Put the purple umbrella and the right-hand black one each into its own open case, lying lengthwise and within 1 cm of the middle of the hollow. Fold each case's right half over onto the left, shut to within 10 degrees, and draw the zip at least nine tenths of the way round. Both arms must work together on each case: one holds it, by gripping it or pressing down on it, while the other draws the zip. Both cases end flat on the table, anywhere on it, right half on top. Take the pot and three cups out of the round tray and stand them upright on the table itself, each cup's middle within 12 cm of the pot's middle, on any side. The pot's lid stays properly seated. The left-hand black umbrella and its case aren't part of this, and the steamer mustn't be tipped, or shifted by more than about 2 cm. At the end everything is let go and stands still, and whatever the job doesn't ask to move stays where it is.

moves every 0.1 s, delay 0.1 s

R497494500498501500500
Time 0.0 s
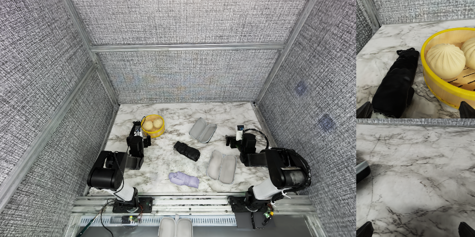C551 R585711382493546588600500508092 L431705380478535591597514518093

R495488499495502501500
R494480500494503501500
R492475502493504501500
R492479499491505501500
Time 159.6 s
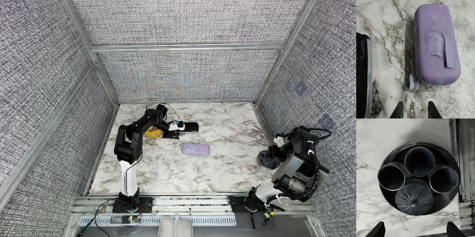C551 R628702336498600509597504477066 L495702374568572491489498401026

R506504494497501497500
R506504494497501497500
R504503495498501497500
R503503495
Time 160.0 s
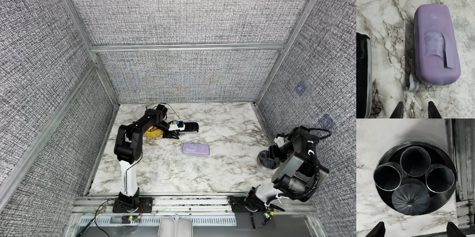C551 R630702335500600508597502476066 L495702374568572491489498401026

R501503496
R500501498
hold
hold
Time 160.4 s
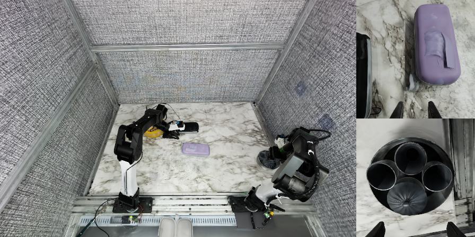C551 R630703334501600506597501476066 L495702374568572491489498401026

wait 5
R496504502497503501500
R491509504494505502500
R491514505494506502500
R492518505494505503500
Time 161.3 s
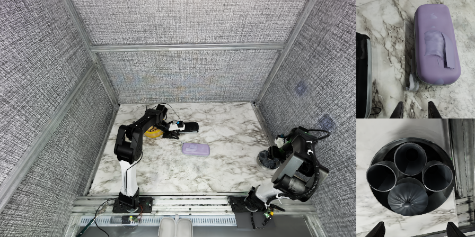C551 R628705335501600504596501472066 L495702374568572491489498401026

R496519502496504502500
R498519501497503501500
R499519501
R500519503
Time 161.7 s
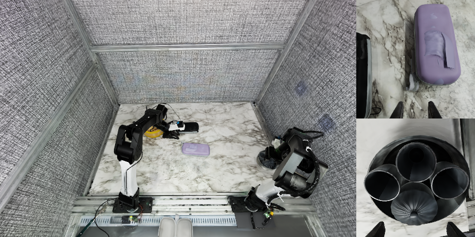C551 R627709335499600501595501468066 L495702374568572491489498401026

R500518503
R500516503
R500514503
R500513503
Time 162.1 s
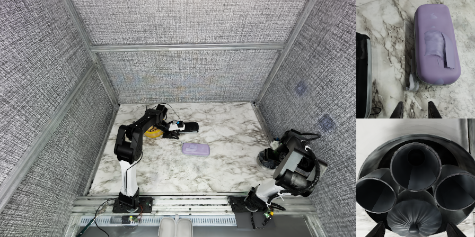C551 R627713335499600502595501467066 L495702374568572490489498401026

R500513503
R499514502
R499511502
R499508502
